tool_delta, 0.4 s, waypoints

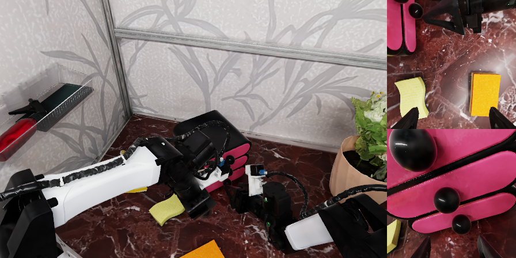R 133 696 496, -51 31 80, 85 34 41, 52. L 15 601 383, 30 94 17, 50 0 -86, 76. Camera 760, 0 66 75, 100 0 0

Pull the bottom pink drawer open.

R479509504498496502501 L501500499500500500501
